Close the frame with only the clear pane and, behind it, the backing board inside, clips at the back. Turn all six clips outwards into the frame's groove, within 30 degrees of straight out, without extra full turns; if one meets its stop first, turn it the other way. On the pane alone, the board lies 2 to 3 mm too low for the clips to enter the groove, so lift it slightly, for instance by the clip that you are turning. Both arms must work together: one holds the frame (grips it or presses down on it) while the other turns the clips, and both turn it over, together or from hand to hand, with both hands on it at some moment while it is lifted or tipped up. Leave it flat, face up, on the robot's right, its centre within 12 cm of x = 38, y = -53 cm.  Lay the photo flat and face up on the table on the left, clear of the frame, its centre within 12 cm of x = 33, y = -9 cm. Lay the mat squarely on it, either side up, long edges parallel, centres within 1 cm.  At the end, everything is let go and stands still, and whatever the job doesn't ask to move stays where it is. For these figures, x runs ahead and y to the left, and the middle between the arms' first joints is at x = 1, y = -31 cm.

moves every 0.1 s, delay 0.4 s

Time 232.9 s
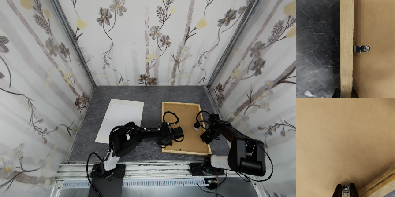C550 R604718334500600502581499559007 L529716332502597526600500494013

R502495501
R502495501
R502495501
R502495501
R501495501
R501495502
R500496502
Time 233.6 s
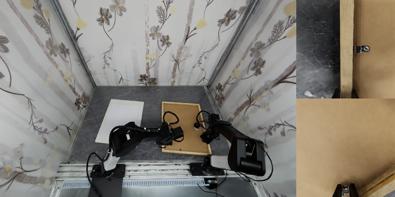C550 R604718334500600502580499559007 L529716332502597526600500494013

R500497502
R500498502
hold
R500499502
R500499502
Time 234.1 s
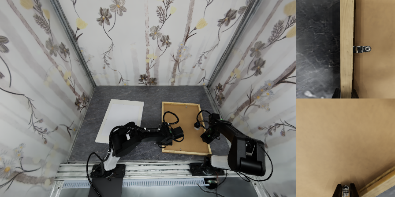C550 R605717334500600501580500560007 L529716332502597526600500494013

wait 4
R500500502501493500494
R500500501501486500494
R500500502501481500494
R500500502501479500494
R500500502501478500494
R500500502501477499494
R500500502501477499494
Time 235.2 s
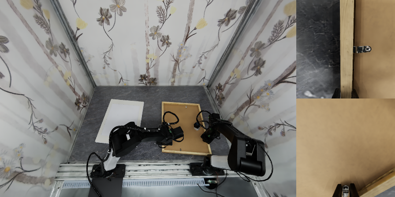C550 R605717334500600501576500566007 L529716332502597526600500494013

R500500502500477499494
R501500502501476499494
R501500502501476499494
R501501502501466499494
R502502502501456499494
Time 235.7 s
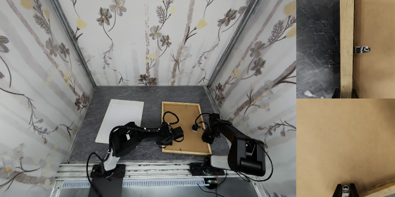C550 R604717334499600501557500582007 L529716332502597525600500494013

R502502502501464499494
R501502503501477499494
R501502503501488499514
R501503503501494499509
R502496502501497499507
